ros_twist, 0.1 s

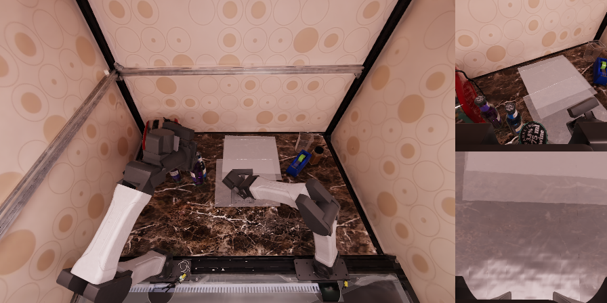R 281 -12 17, 47 -3 -88, 0 -100 3, 53. L 297 185 330, 78 -37 -50, -42 -91 0, 27. Camera -125 62 876, 64 -1 -77, -1 -100 0

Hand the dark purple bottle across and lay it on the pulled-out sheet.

right_twist: {linear: {x: -0.096, y: 0.027, z: 0.003}, angular: {x: 0.00, y: 0.08, z: 0.04}}
right_gripper: {position: 0.052}
left_twist: {linear: {x: 0.000, y: 0.000, z: 0.000}, angular: {x: 0.00, y: -0.03, z: 0.01}}
left_gripper: {position: 0.017}
